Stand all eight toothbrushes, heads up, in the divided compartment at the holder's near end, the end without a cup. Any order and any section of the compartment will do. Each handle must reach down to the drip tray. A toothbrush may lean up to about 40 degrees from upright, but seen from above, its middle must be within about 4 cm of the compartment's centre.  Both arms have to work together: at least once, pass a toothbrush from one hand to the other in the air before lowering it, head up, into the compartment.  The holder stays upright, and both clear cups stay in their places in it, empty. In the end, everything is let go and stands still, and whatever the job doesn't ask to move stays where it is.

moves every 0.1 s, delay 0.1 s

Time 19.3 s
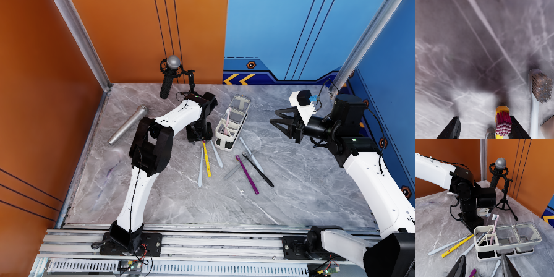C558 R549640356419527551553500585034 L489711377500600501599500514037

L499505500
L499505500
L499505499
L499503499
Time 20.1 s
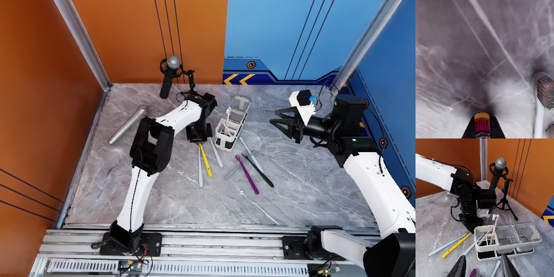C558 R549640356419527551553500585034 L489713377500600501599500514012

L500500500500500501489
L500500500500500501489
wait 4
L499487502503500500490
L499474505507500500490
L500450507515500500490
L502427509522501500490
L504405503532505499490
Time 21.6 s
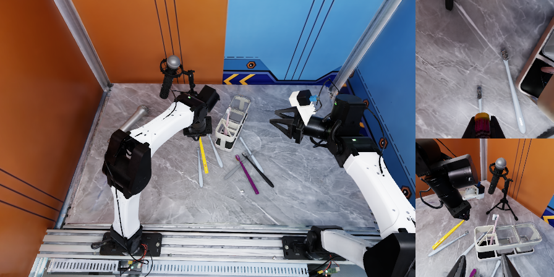C558 R549640356419527551553500585034 L489681369501592539600499501012

L515421486547513503490
L523415497550510501490
L529410502551508499490
L535402508550504495490
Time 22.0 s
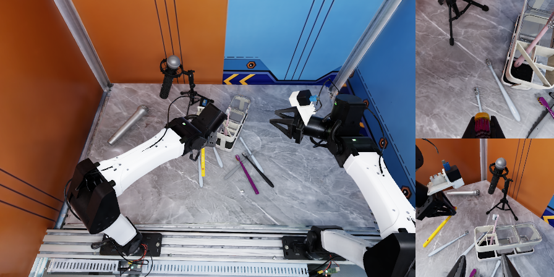C558 R549640356419527551553500585034 L496663361507570571598507484012

L536397510549501491490
L540395515545498488490
L543394517542497485490
L542403524536497484490
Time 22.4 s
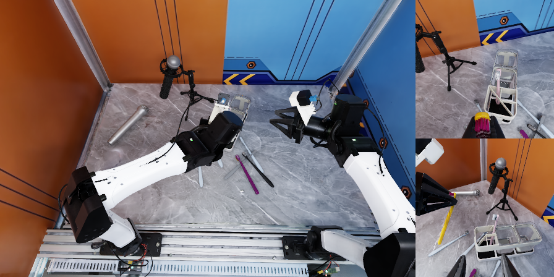C558 R549640356419527551553500585034 L509645362513542590598510481012

L540418528531497484490
L527442535522497487490
L519458539517498489490
L508468541512498491490
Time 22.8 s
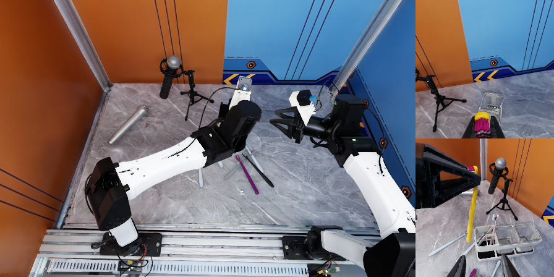C558 R549640356419527551553500585034 L523631371515519597598507483012

L502474540510498491490
L502475529508500491490
L503475519508502492490
L504473508507503492490
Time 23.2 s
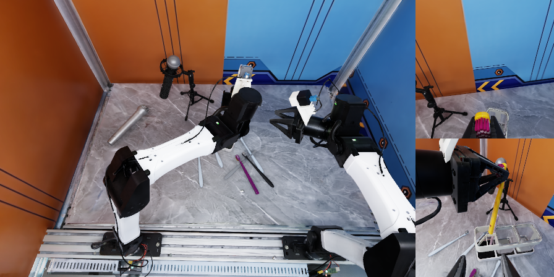C558 R549640356419527551553500585034 L524632384511516598599507488012

L503471503507503492490
L503470500507502492490
L502471500507502492490
L502472500507502492490
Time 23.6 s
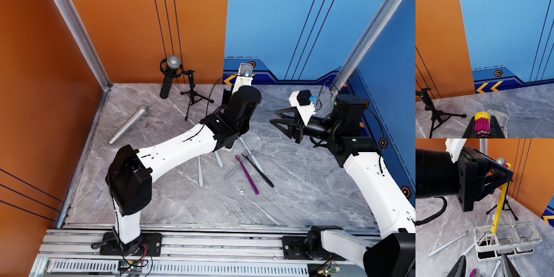C558 R549640356419527551553500585034 L524631385512515598599506487012

L502473500506502492490
L501475500506501493490
L499480499505501495490
L498488499503500497490
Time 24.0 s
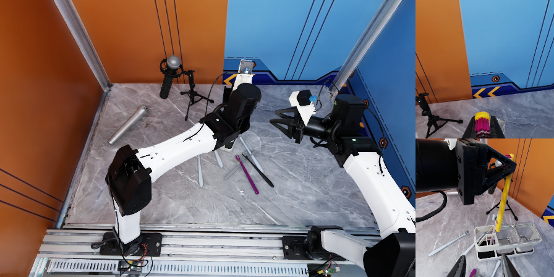C558 R549640356419527551553500585034 L525627385513511598599502486012

L498493499
L497496499
L497496498
L497497498
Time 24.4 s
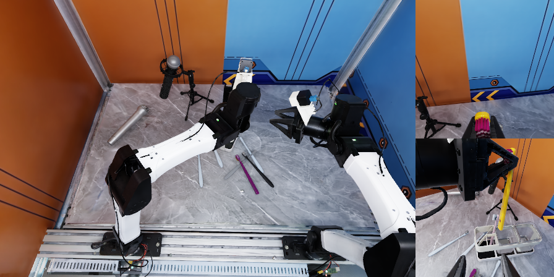C558 R549640356419527551553500585034 L525626386514509599599501486012

L498497498
L498497498
L498498499
hold
hold
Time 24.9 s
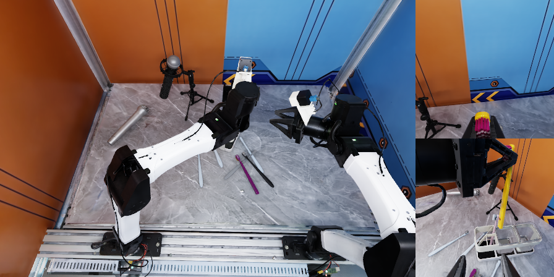C558 R549640356419527551553500585034 L525624385514508599599500486012

L500502500
L500503500
L500503500
L500503500
L500502500
L500502500
L500502500
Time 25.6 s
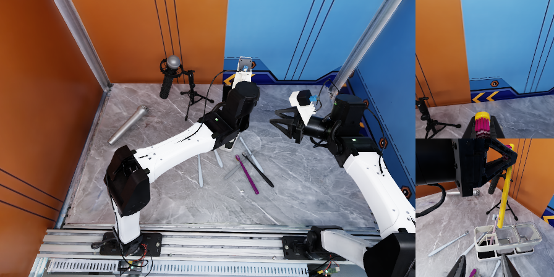C558 R549640356419527551553500585034 L525624385514509599599500486012

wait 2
L500505499498500499490
L499508499496500498490
L498518498495500498490
L498525497495499498490
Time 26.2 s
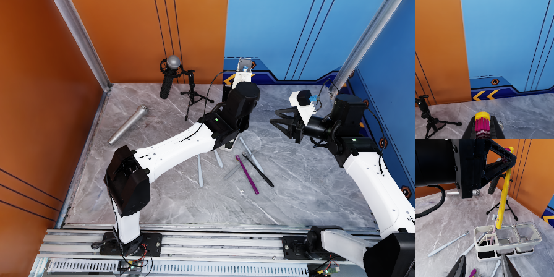C558 R549640356419527551553500585034 L525626385513511598599500486012

L498531497496500499490
L499533497
L501529497
L502521498502500496490
